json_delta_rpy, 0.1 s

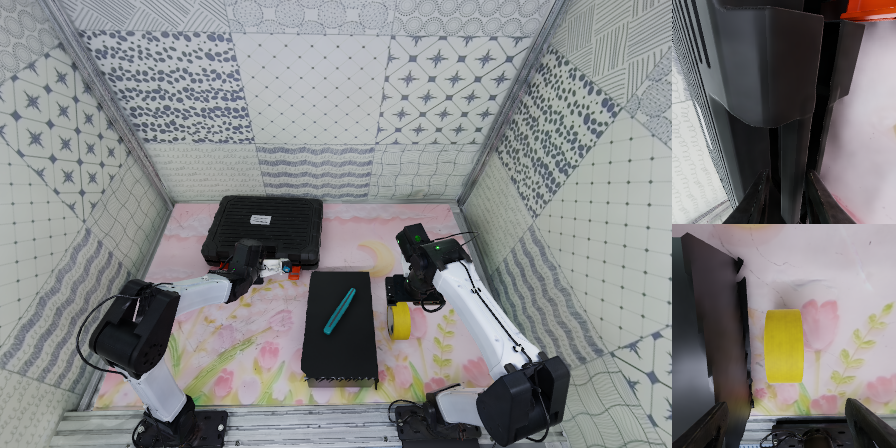R 242 -243 181, 12 0 -99, -1 -100 0, 79. L 440 176 68, 75 -1 -66, -66 1 -75, 25. Camera -89 -39 894, 63 -3 -78, -3 -100 2

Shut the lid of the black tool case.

{"right": {"grip": 0.92}, "left": {"position": {"x": 0.4, "y": 0.9, "z": 0.1}, "grip": 0.28}}
